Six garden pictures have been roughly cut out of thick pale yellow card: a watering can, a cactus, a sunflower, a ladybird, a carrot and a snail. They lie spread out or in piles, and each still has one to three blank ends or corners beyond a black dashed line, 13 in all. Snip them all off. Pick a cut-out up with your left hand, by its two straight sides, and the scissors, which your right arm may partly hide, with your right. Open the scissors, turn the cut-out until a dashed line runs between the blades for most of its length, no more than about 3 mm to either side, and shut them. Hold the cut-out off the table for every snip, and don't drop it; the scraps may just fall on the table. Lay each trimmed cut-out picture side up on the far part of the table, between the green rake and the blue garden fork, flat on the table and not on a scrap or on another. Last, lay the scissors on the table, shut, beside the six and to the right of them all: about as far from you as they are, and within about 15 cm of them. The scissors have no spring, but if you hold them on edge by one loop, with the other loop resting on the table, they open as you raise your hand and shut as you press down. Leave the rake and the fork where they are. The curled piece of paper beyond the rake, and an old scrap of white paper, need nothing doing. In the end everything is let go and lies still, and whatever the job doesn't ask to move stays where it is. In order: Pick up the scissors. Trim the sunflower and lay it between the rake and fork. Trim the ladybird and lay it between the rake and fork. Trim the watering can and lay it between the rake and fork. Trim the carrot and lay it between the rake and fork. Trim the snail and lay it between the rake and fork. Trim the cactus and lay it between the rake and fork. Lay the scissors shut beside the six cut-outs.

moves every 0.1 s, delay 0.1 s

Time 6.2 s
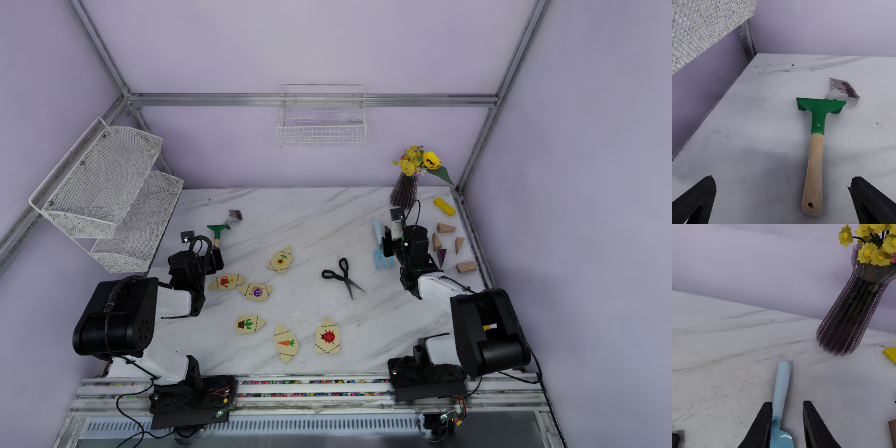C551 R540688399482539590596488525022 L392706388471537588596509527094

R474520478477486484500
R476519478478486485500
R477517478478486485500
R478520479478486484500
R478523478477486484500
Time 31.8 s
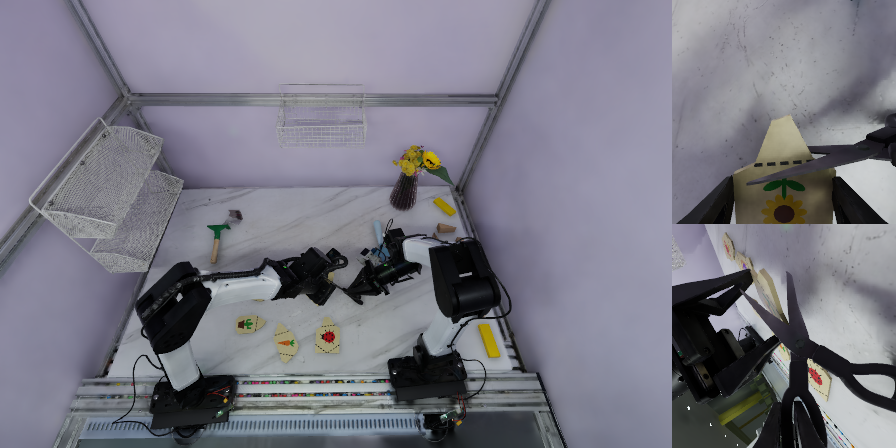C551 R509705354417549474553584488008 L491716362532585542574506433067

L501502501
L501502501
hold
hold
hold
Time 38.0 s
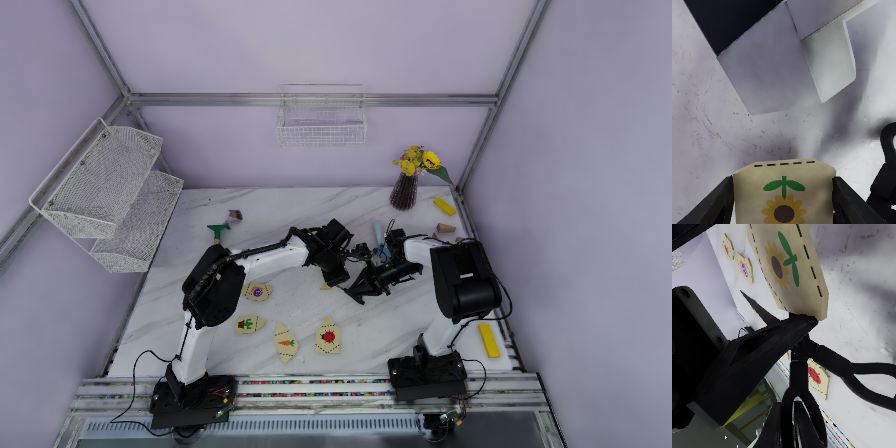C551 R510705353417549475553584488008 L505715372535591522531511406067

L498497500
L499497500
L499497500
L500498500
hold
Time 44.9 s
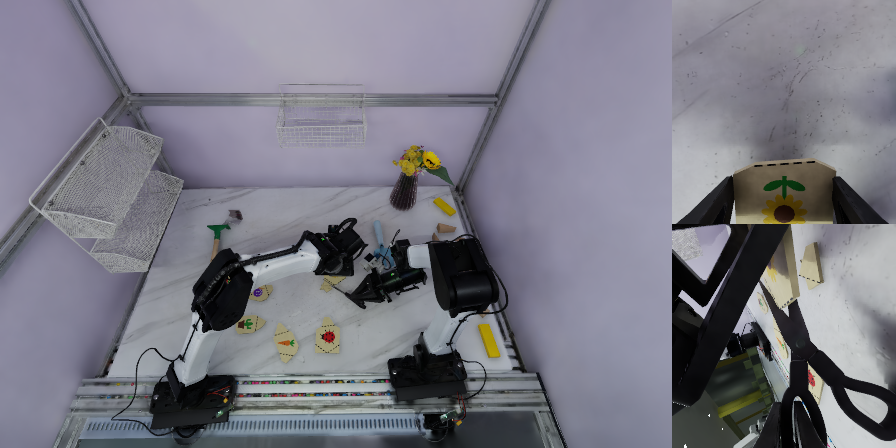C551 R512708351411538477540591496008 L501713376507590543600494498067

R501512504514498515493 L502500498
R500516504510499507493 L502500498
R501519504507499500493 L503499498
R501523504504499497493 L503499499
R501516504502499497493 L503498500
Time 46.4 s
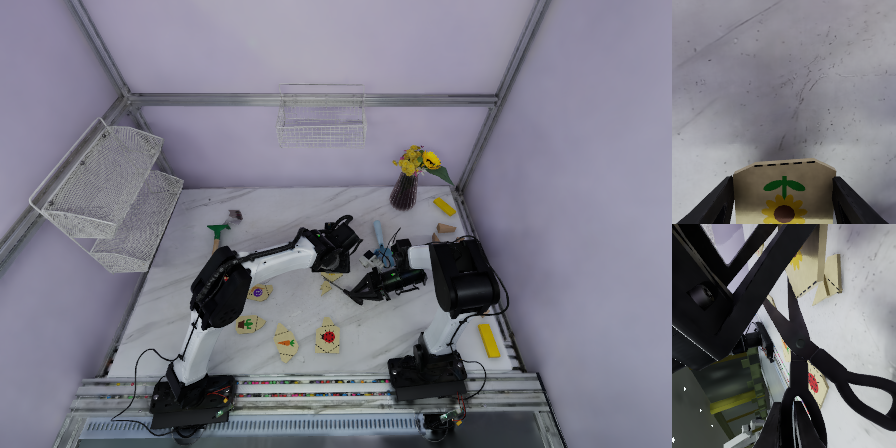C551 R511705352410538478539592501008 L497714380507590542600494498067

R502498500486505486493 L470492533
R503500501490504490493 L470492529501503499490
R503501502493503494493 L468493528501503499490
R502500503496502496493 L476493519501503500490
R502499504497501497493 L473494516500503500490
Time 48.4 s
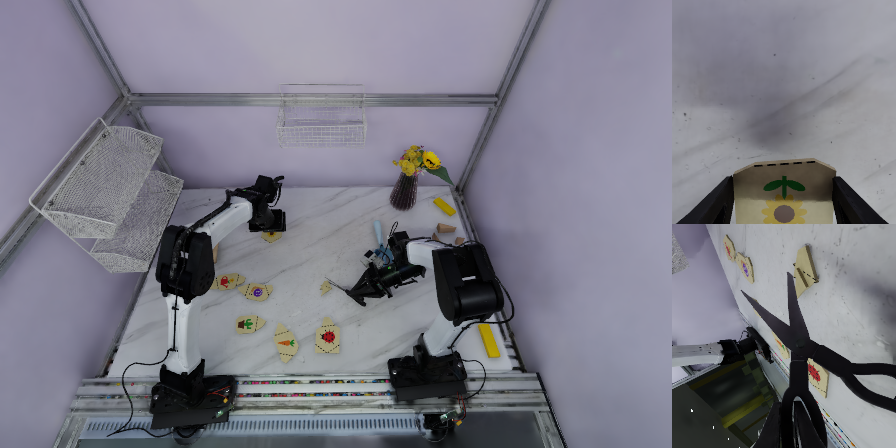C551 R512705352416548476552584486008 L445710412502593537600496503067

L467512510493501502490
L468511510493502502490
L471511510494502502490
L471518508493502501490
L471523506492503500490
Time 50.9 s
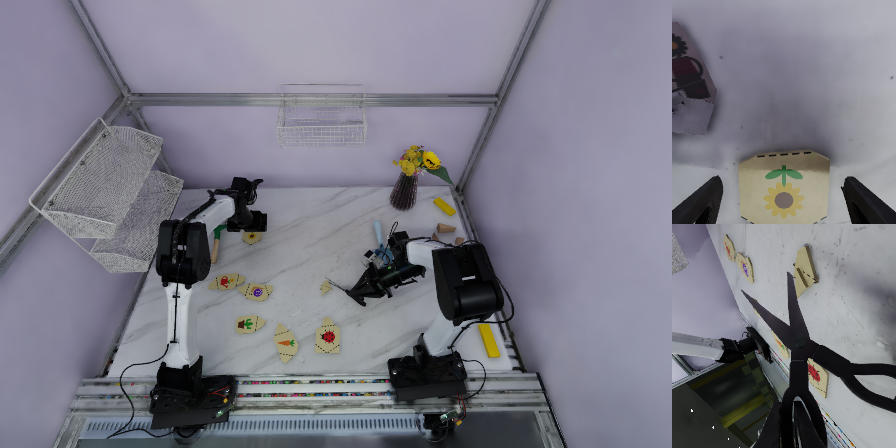C551 R512705352416548476552584486008 L425725420500595530600499502085

L500505500
hold
hold
hold
hold
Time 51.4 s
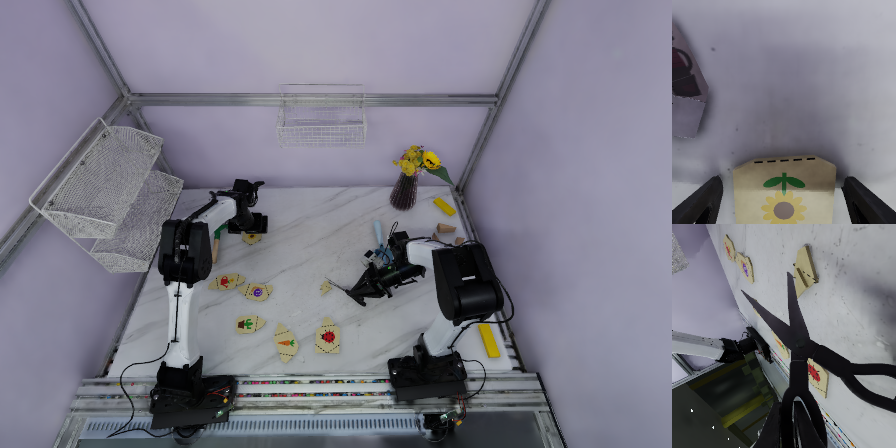C551 R512705352416548476552584486008 L425727420499596529600500503085

hold
L500494499
L500488499
L500480499
L500473498
L501468497
L501464495
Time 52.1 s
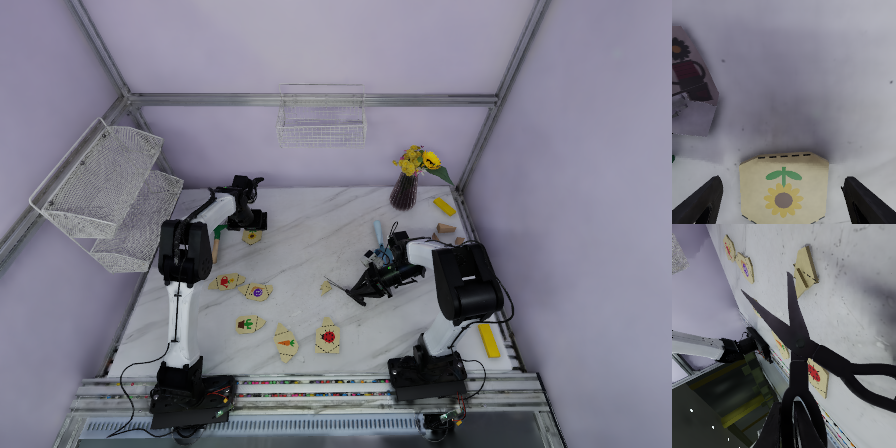C551 R511705352416548476552584487008 L425722421499596529600500503085

L510468483
L519473470
L522477465
L525477465
L523479469504500500500
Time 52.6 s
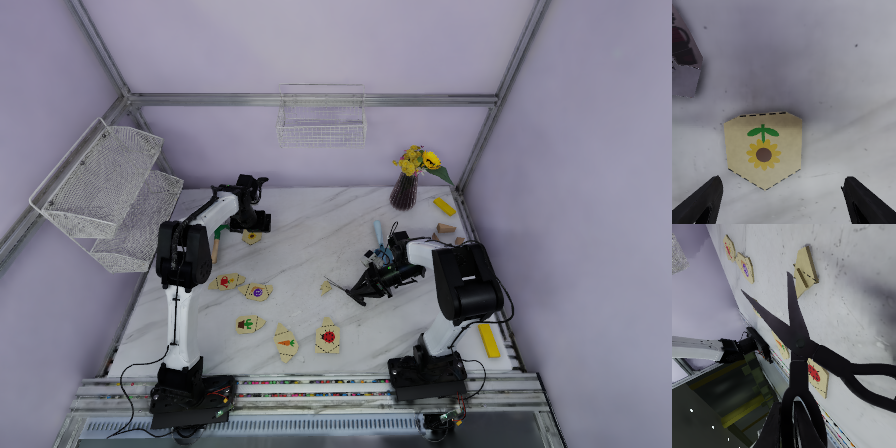C551 R511705352416548476552584487008 L431718413500597525600500502085

L523484467505499500500
L524486468505499500500
L526486469506499499500
L525485471506498499500
L525486470506498499500
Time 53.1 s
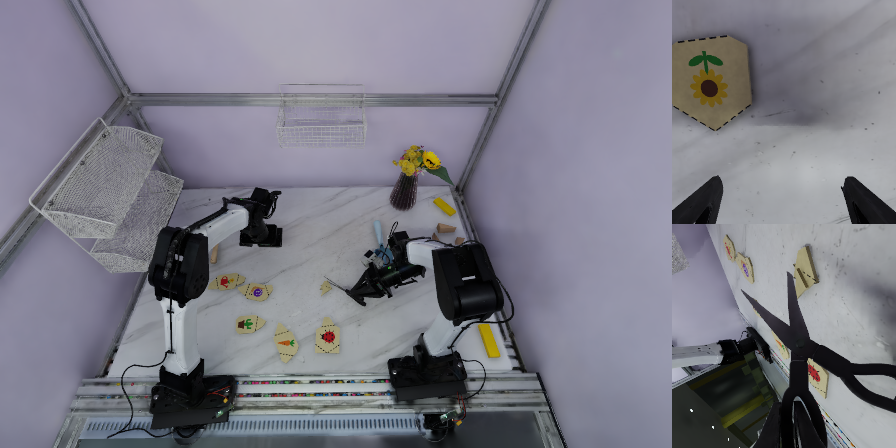C551 R511705352416548476552584487008 L442718398499597524600501500085

L525486470506497499500
L524487469506497498500
L524488469505497498500
L523489468505497498500
L524489468505497499500
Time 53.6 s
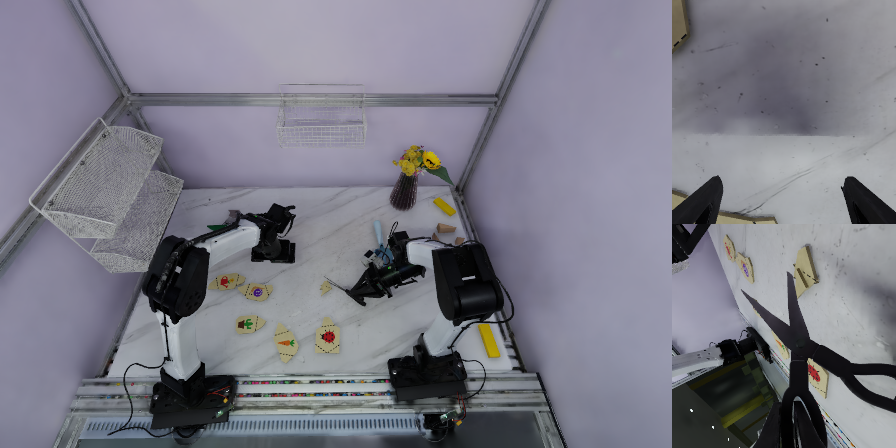C551 R511705352416548476552584487008 L454718384499597525600501499085

L523490467505498499500
L523491467505497499500
L522491467504497499500
L522492467504497499500
L522492467504497498500
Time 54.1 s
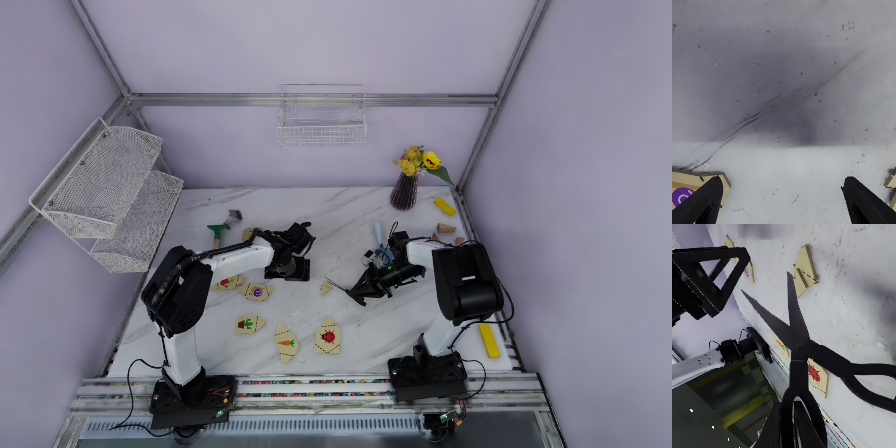C551 R511705352416548476552584487008 L466718370499596527600502497085

L520492466503496499500
L520492466503496499500
L520493466503496499500
L518494464503496499500
L516495464502496500500
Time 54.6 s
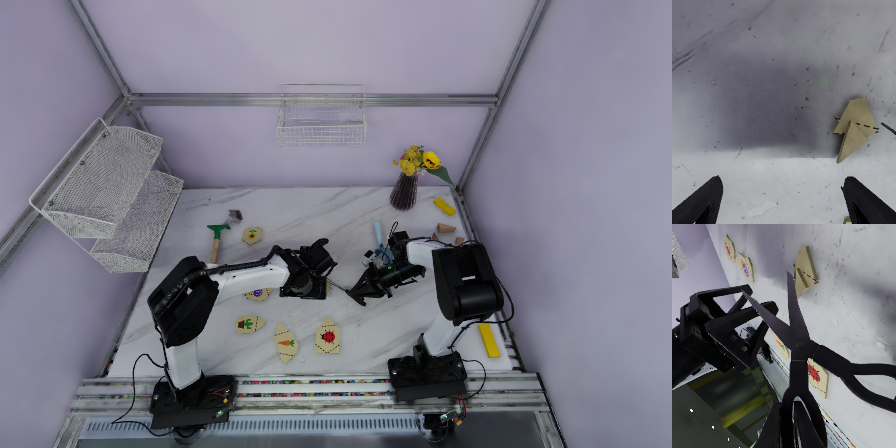C551 R511705352416548476552584487008 L479719356500596528600501497085

L516495464502496500500
L515495465502496501500
L507495477502496501500
L506496481501496501500
L505497485501496501500
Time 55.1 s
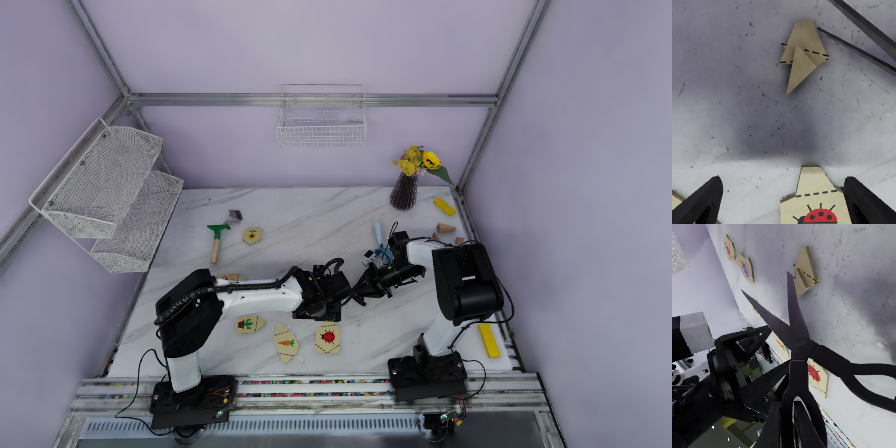C551 R511705352416548476552584487008 L489719342502596529600499496085

L507498484501497502500
L507499483501498502500
L503499487501498503500
L499498491501498503500
L498497493501498503500
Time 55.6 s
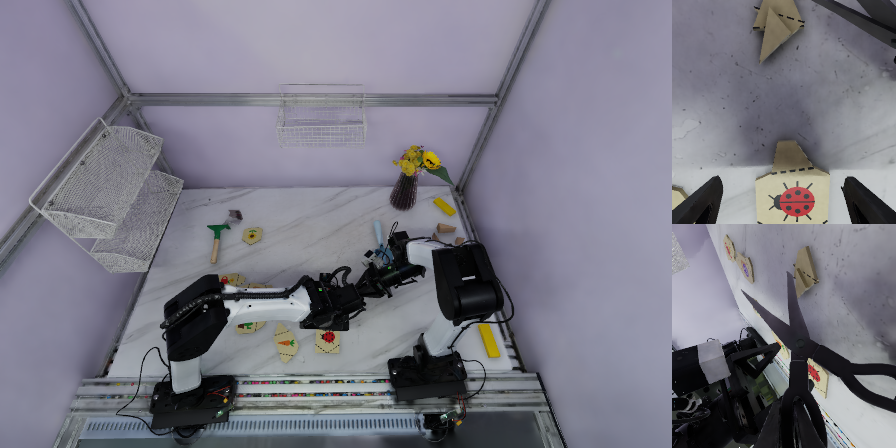C551 R511705352416548476552584487008 L494719336502596530600499498085

L498497493501498502500
L498498493501499502500
L498498493501499503500
L498498493501499503500
L497498496502499503500
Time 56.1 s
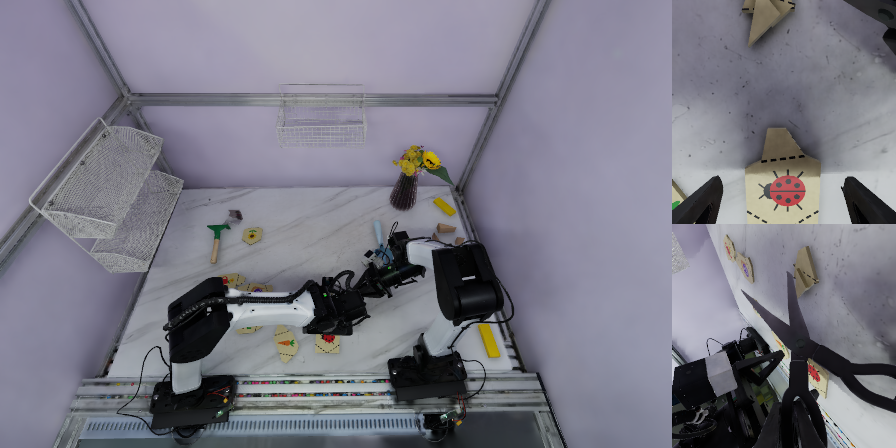C551 R511705352416548476552584487008 L496719333502596530600498499085

L494498498502499503500
L493497500501499503500
L492497501501499503500
L493497501
L494498501
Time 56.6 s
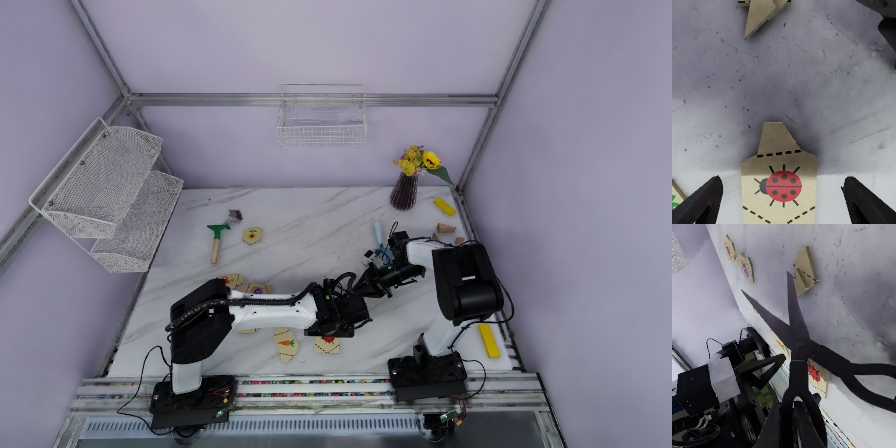C551 R511705352416548476552584487008 L496719332501595530600499500085

L496498501
L498498501
L499498500
L500498500
L500498500
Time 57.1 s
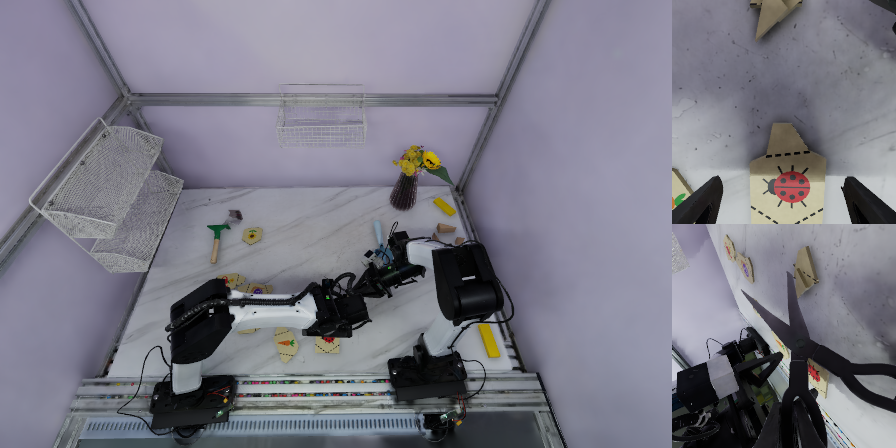C551 R511705352416548476552584487008 L495719332498595531600502500085

L501498500
L501498500
L500498500
L501498500
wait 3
L502502497
L503507493500501499500
L502506493
L502510494
L499513496
L499513497
L499514497
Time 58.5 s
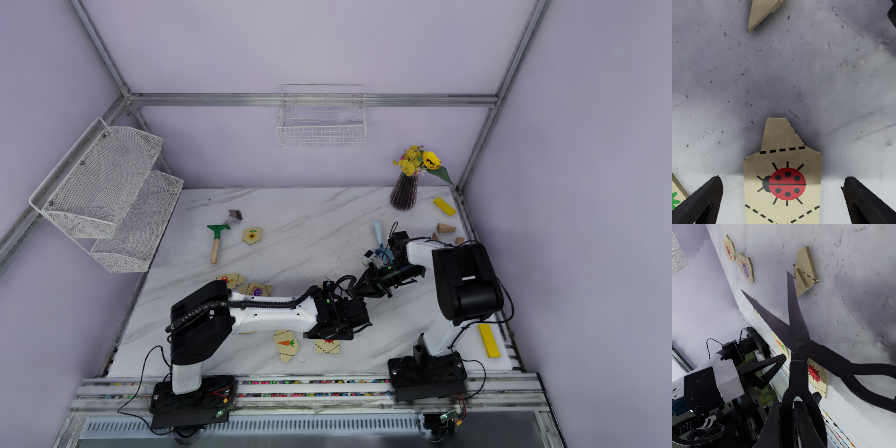C551 R511705352416548476552584487008 L496720331500595531600500499085

L499515498
L499517498
L498518498
L498518498
L497520497
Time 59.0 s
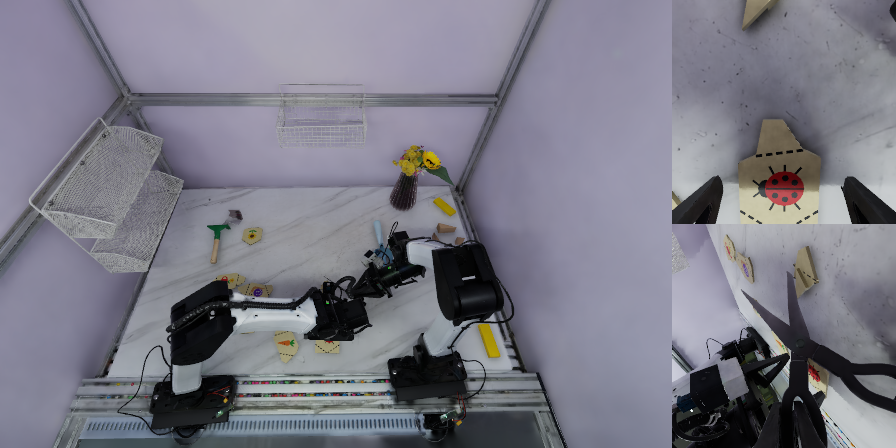C551 R511705352416548476552584487008 L497721331502595532600498499085

L496519497
L495518497499501503500
L496516497499501503500
L496515497499501503500
L496514497499501503500
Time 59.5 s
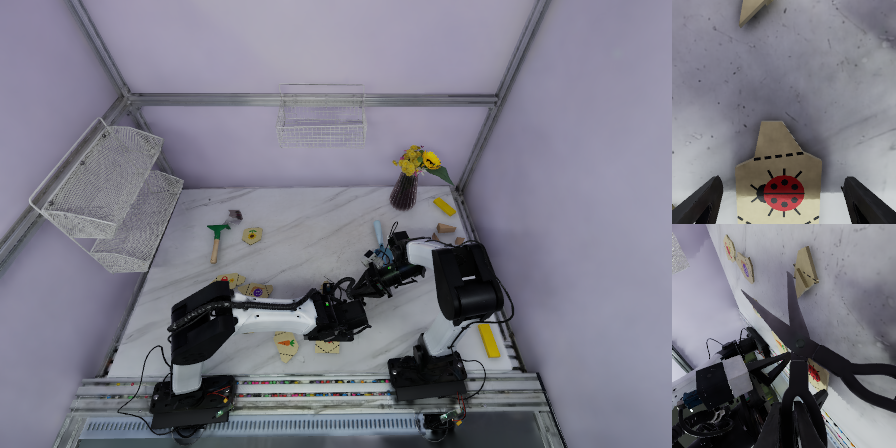C551 R511705352416548476552584487008 L497723331502595532600498499085

L496514497499501503500
L496513497499501503500
L497509498
L499503499
hold
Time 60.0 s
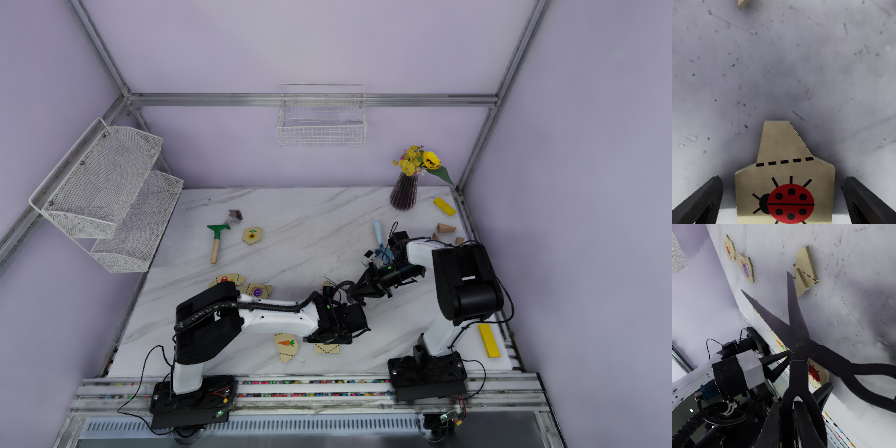C551 R511705352416548476552584487008 L495726330500595531600501499085

hold
hold
L500500500500500500495
L500500500500500500495
L500500500500500500490
L500500500500500500490
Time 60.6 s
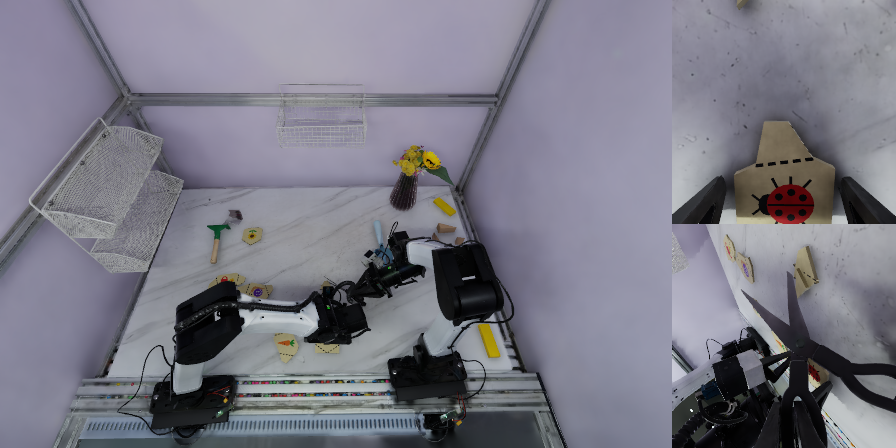C551 R511705352416548476552584487008 L495726330500595531600500499079

L500500500500500500490
L500500500500500500490
L500500500500500500490
L500500500500500500490
L500500500500500500495
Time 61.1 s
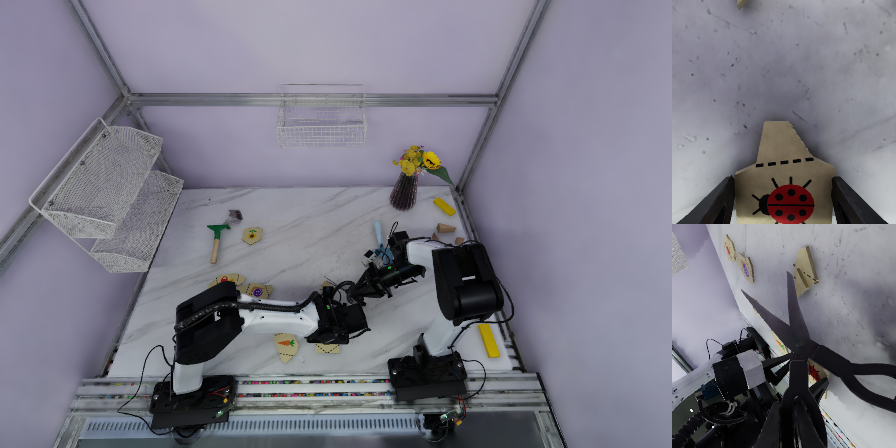C551 R511705352416548476552584487008 L495726330500595531600500499067

L500500500500500500495
L500494500500500500495
L500488500500500500505
L500479500
L500470500
L501462503501502499500
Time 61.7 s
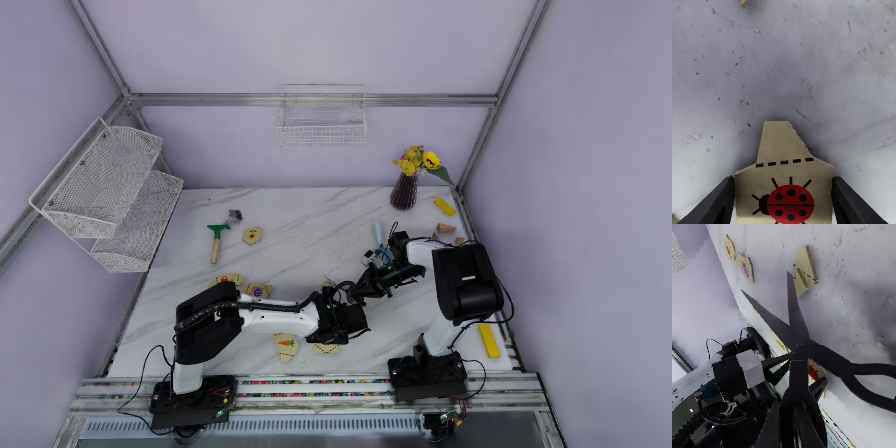C551 R511705352416548476552584487008 L495726330498595530600502499067

L500456505502503498500
L491464514504511498500
L483475523507517499500
L476485530508522500500
L476491535510524499500
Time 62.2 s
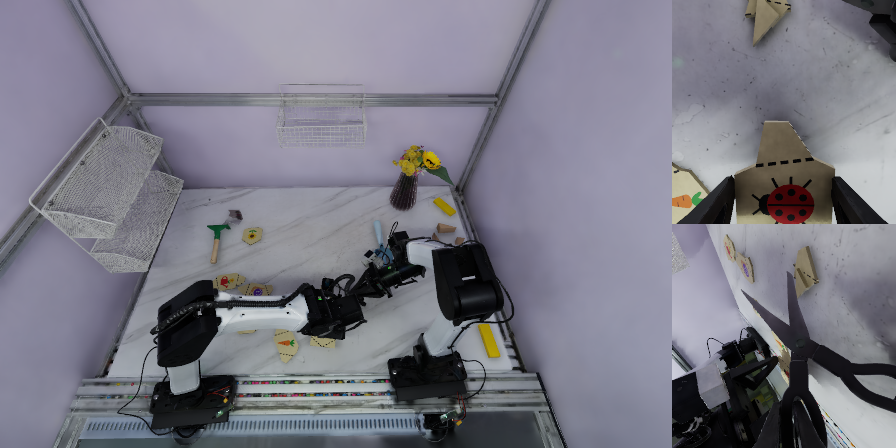C551 R511705352416548476552584487008 L492717332502595533599502488067

L482490536511527497500
L488488537512528495500
L491486537512529493500
L493486537512530492500
L494486535512531491500
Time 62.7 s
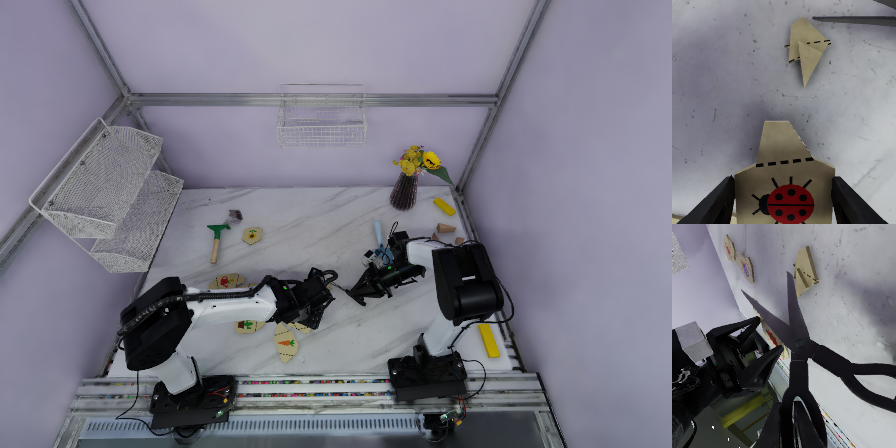C551 R511705352416548476552584487008 L478718343510592538592507460067

L496486535512532490500
L514485537511528490500
L530485540510524490500
L536485533508518490500
L541486527506512491500
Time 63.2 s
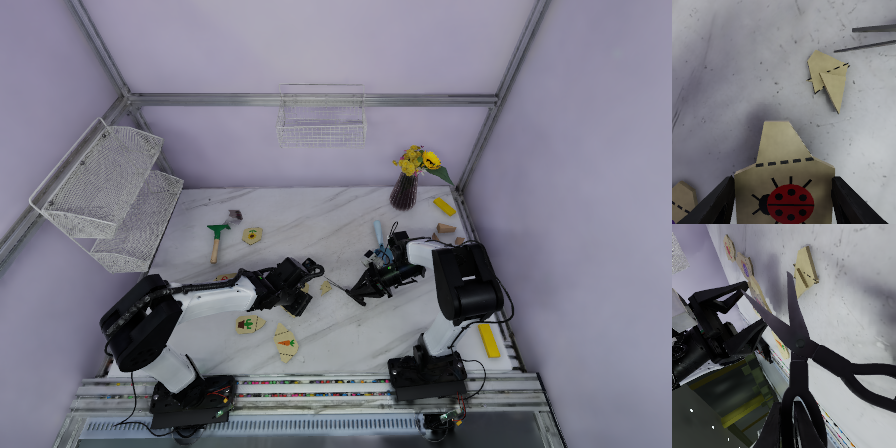C551 R511705352416548476552584487008 L475719355525588540577507436067

L538485522505507492500
L537485521504504493500
L529486516503503493500
L526487509503502494500
L524488504502501494500
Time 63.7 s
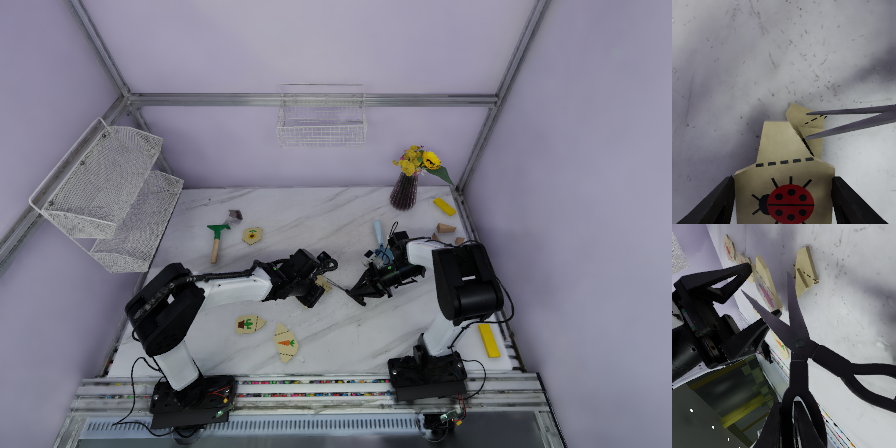C551 R511705352416548476552584487008 L484719361529587540572507431067

L525488503502501494500
L523488504502500494500
L517488506502499495500
L515489506502499495500
L516489505502499495500
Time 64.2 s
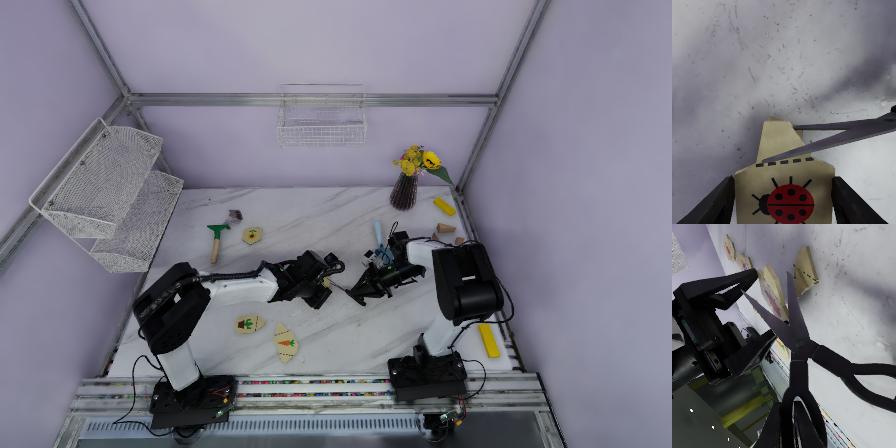C551 R511705352416548476552584487008 L489718360532586540571507429067

L517489504501499495500
L516489504501499495500
L513489505501498495500
L510490505501498496500
L509491506501498496500
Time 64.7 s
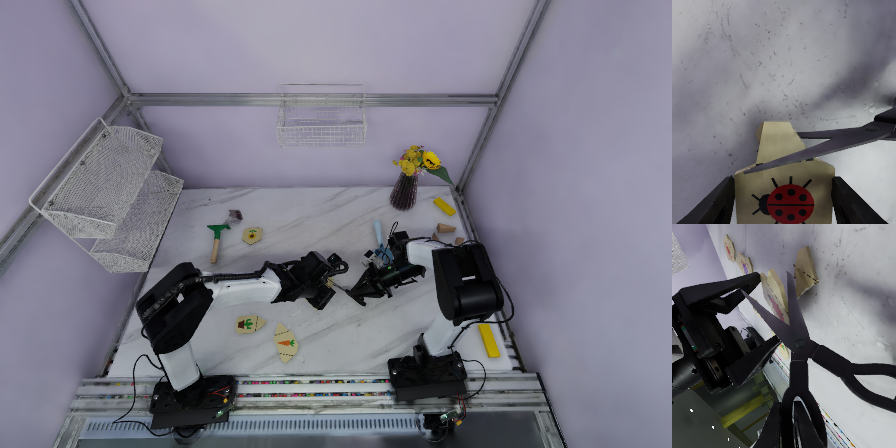C551 R511705352416548476552584487008 L491718359532586540571506429067

L509490506502499496500
L509490506502499496500
L509490506502499496500
L508491506502499496500
L506493504501500497500
L504497502
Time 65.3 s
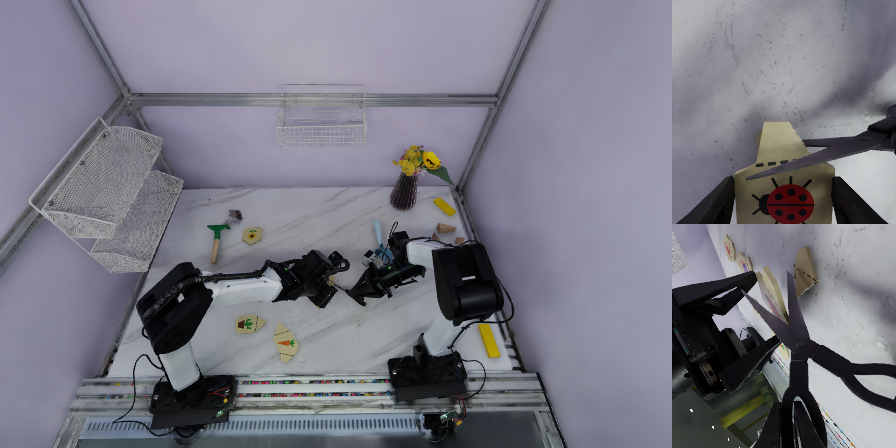C551 R511705352416548476552584487008 L493716360533585541571506430067

L503497502
L502498501
L502499501
hold
hold
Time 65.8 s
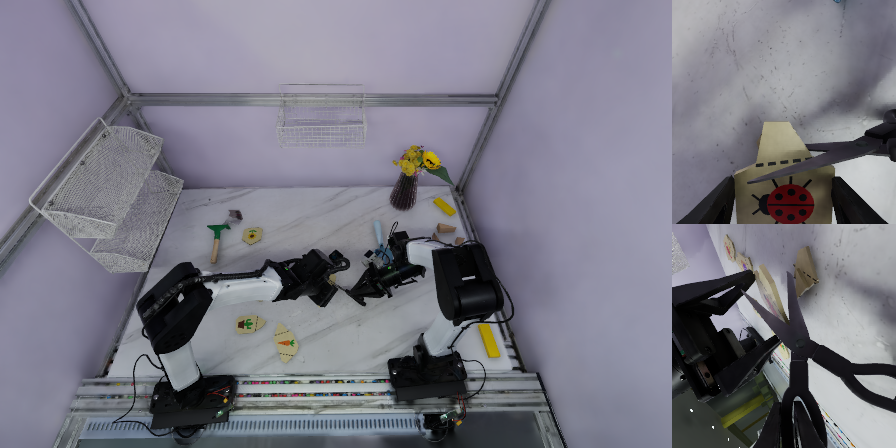C551 R511705352416548476552584487008 L493716361534585541572505430067

hold
hold
hold
hold
R501503500504499506493
R502507499508499512493
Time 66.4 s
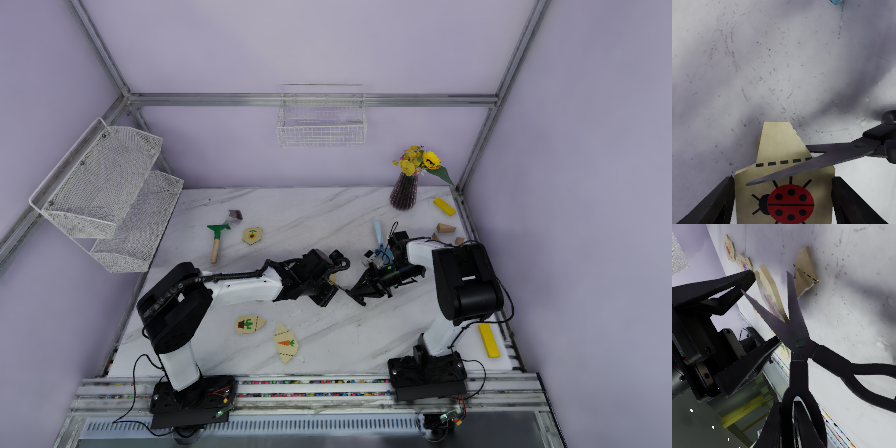C551 R511705352416548476552585487008 L494715361534584541571505430067

R502510498512498517493
R502510499515497519493
R501508501518496520493
R501508501519496520493
R501513501516496513493
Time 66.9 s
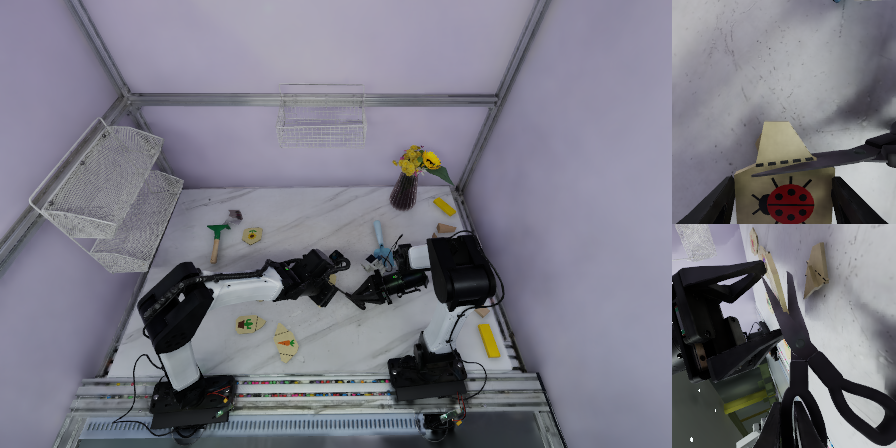C551 R512708351408531478533594496008 L494716361534585541572505430067

R500517501512497505493
R500520500509497498493
R500524501507497495493 L501499498
R501519502506497495493 L501500497
R500513502506497495493 L501500497
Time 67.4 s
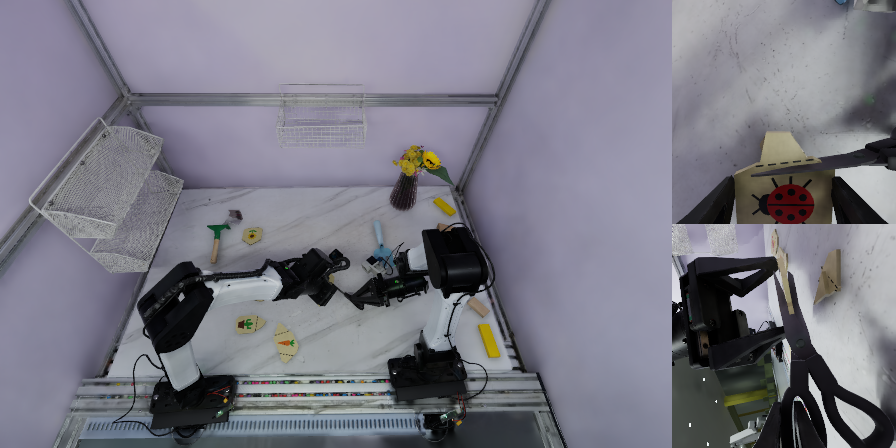C551 R512709351405522480522598501008 L493716362534584542572506430067

R501506502508498497493 L501500497
R501499502508498499493 L501500497
R501497502504498494493 L501500497
R501495502501499489493 L501500497
R501492503496500483493 L492501499
R500490503490501480493 L481502502
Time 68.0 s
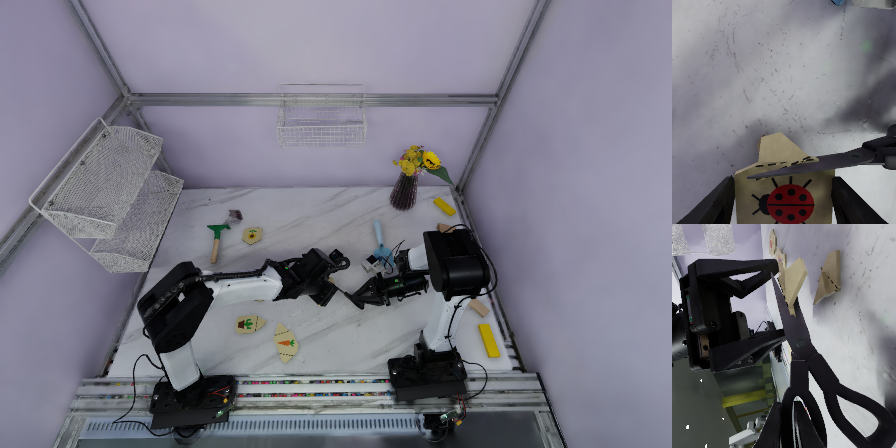C551 R512708351406526480526597502008 L494716361535584541571504430067

R500492503486502477493 L465504509
R501493502483503476493 L455502516502499501500
R502496501485503480493 L460499519504499501500
R503499499489502486493 L472495528505505503500
R503501498493502490493 L482493536505512504500
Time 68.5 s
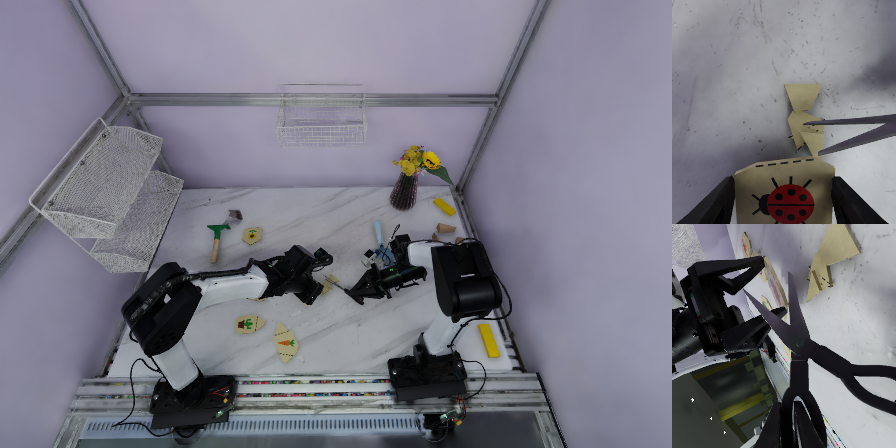C551 R511704352412542477545589491008 L483717363535586538573501431067

R503501498496501493493 L487492537504514505500
R502500500498500495493 L491494543503516507500
R502499500499500496493 L494500538501520510500
R501499501500500497493 L495505527500518510500
L496505526499520510500
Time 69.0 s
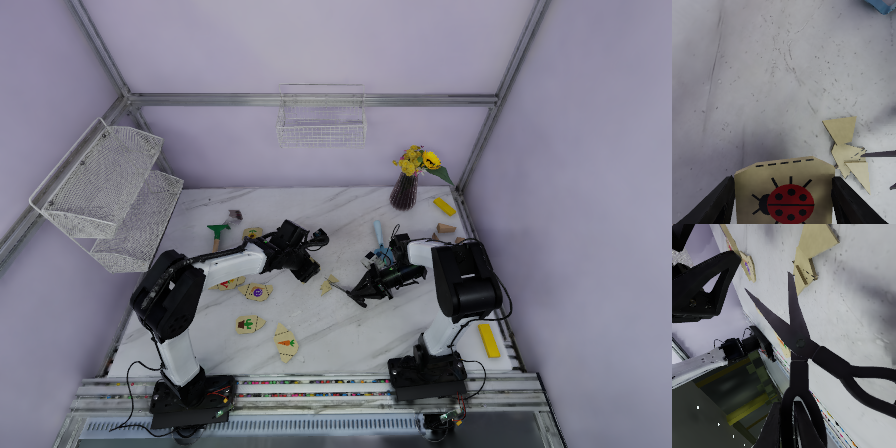C551 R512705352415546476550585485008 L482712379540584537562506421067

L499504526498522511500
L508502528499523511500
L512503523499522512500
L511507504497517511500
L508512493496512510500
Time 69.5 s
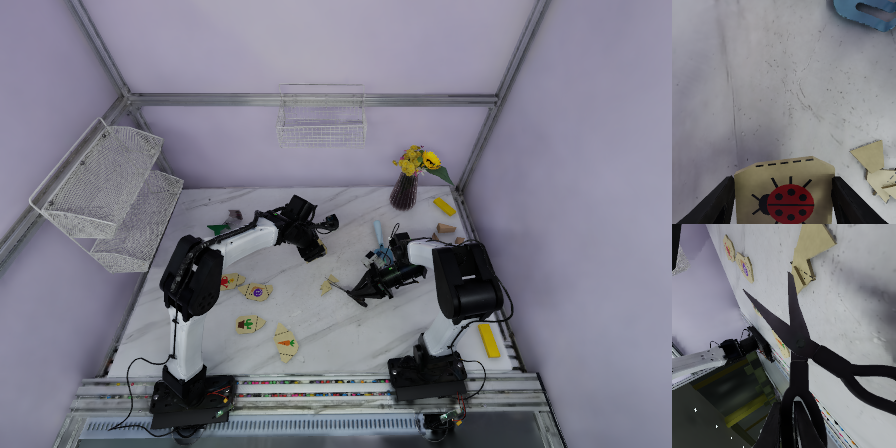C551 R512705352415547476551584485008 L488708392542585530541511410067

L508516480496508508500
L511516477496505506500
L517515475498503505500
L519515473498500505500
L513515478498499505500
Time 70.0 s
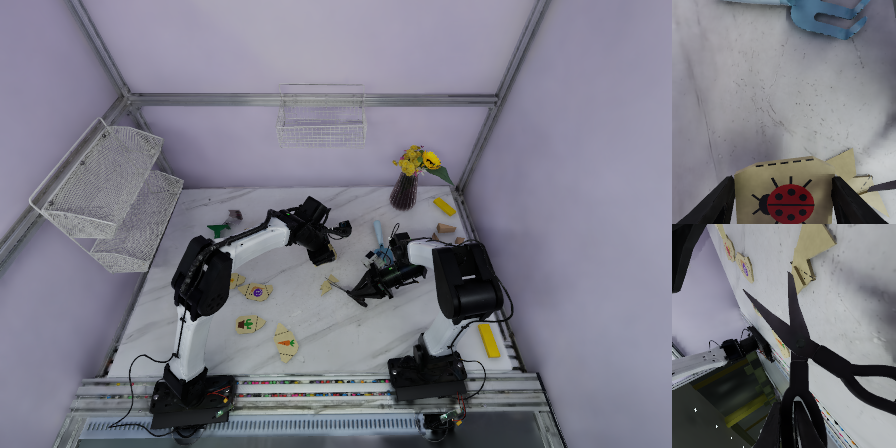C551 R512705352415547476551584485008 L497709385542588523531510406067

L510513482500497505500
L505511487501496504500
L503511488501496505500
L500507493502497504500
L500503496503497503500
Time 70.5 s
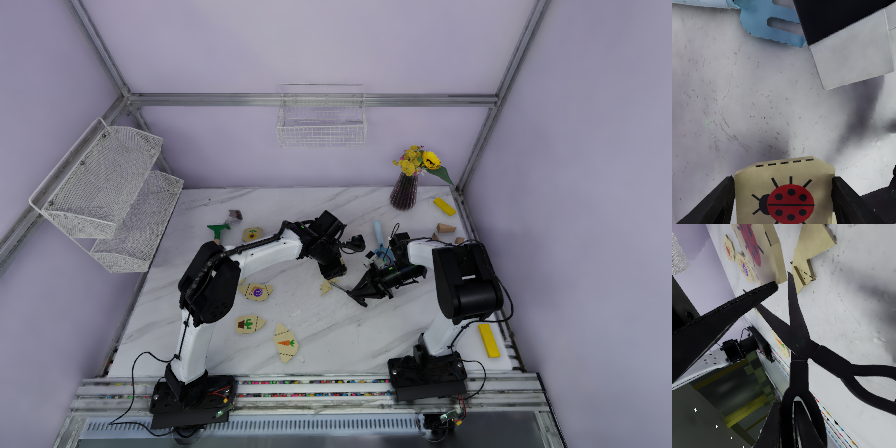C551 R512705352415547476551584485008 L504712375541589520530508405067

L497504497503497503500
L497503497503497503500
L498501497503498503500
L497499500503498502500
L496498501503498502500
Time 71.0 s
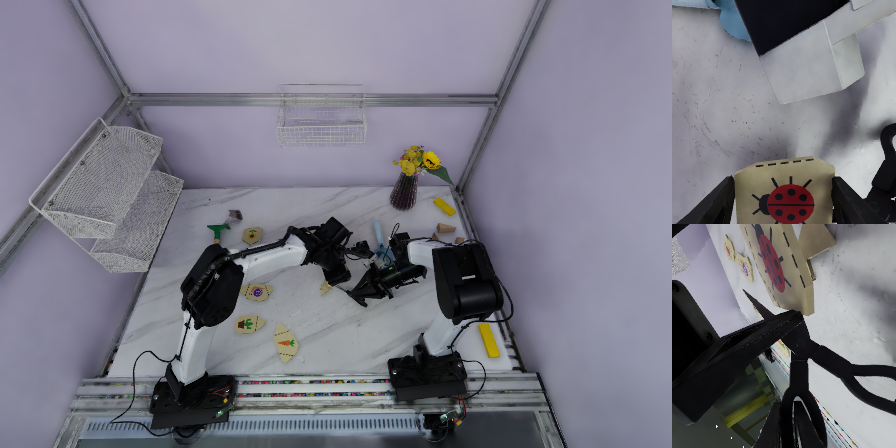C551 R512705352415547476551584485008 L507713372540590520531508405067

L496499501503498502500
L497499499503498502500
L497499499504498502500
L495499501504498503500
L493498504504498502500
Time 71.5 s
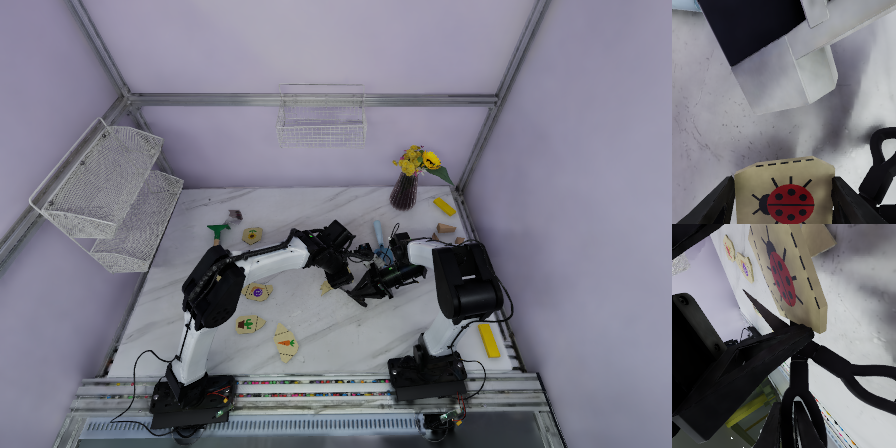C551 R512705352415547476551584485008 L508714370540590520531508405067

L493496505504498502500
L493496505503499502500
L493496505503499502500
L494497504503499502500
L494497503
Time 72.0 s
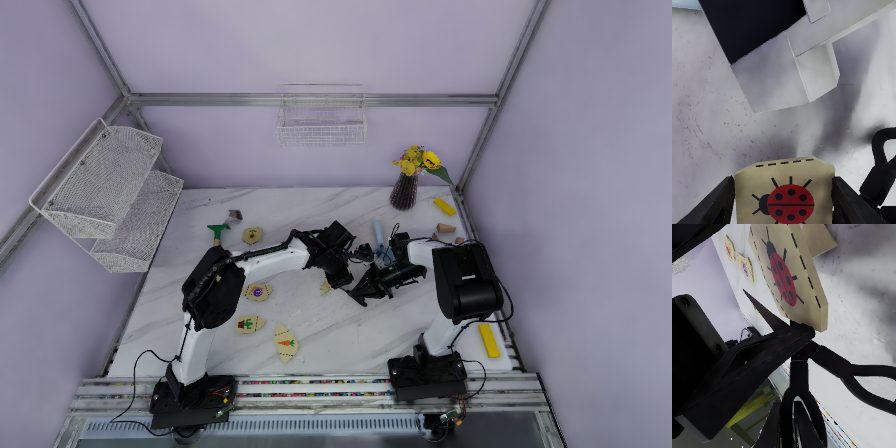C551 R512705352415547476551585485008 L508714370539590522532509406067

L496498502
L498500502
L499501501
hold
hold
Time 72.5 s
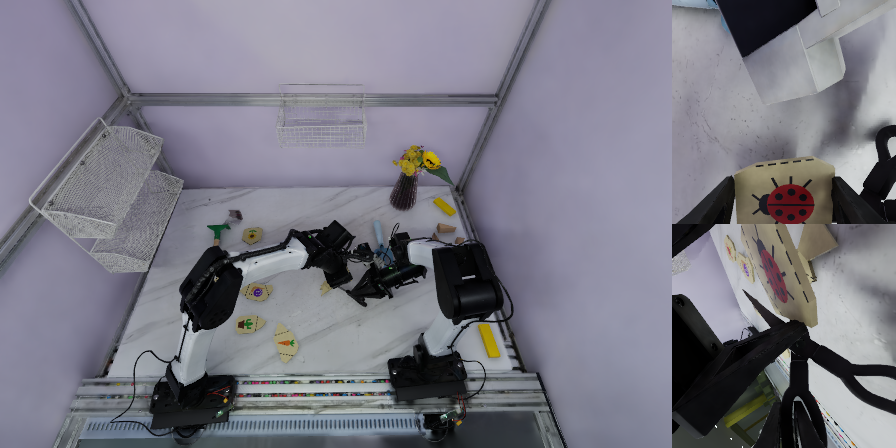C551 R512705352415547476551585485008 L507713371538590524532511406067

R501503499505499506493
R502506498509498512493
R504510497512497517493
R504513496512497520493
R503512495514497521493
R503511494515497521493
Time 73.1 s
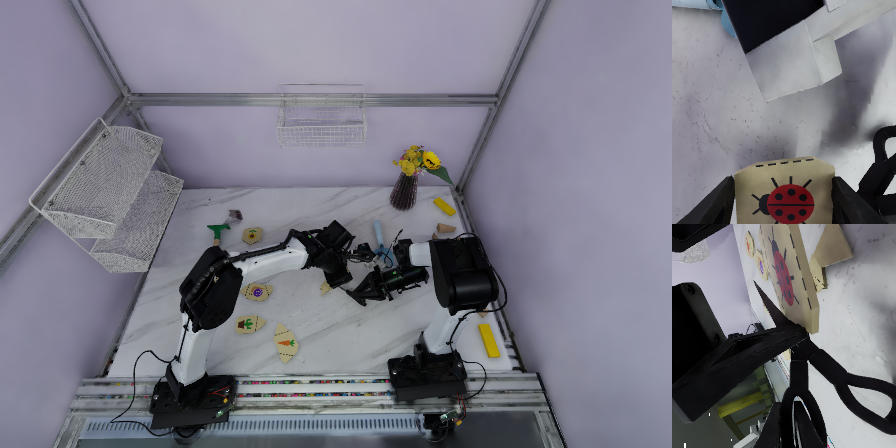C551 R513707352409536478538593497008 L507713371537590524532512406067

R502514494512497514493
R500519493508497507493
R499526493508495499493 L500506499
R500532493507494495493 L500507499
R500526493507495495493 L500507499
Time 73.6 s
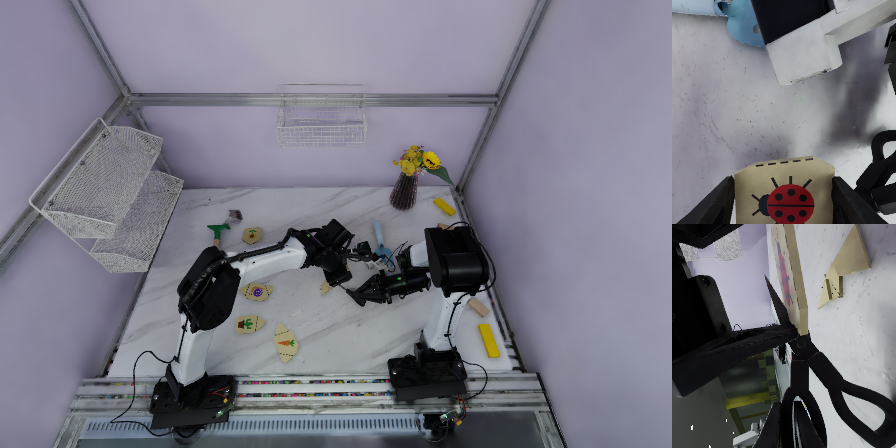C551 R514707353404521481521598500008 L507711371538589525532513406067

R499520494508495496493 L500507498
R500514494509495497493 L501507498
R500507494509496498493 L501507498
R500505494505496493493 L501507498
R501503494501497488493 L501507498
